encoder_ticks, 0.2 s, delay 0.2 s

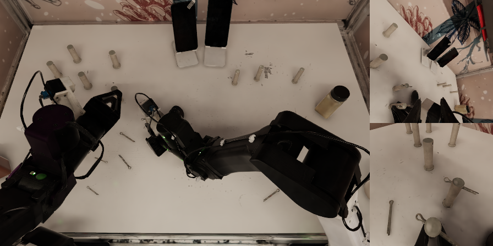R joints 55 128 64 34 9 5, 336 132 28, 62 61 -50, 70 -71 0, 13. L joints -18 57 21 18 1 -58, 324 193 191, 90 -32 -30, 7 -59 81, 25. Camera 9 30 700, 44 1 -90, 1 -100 -1
2670,3506,2776,2439,2153,2104,13,1841,2692,2292,2257,2064,1389,25

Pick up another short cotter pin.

2670,3491,2762,2435,2151,2109,27,1841,2692,2292,2257,2064,1389,25
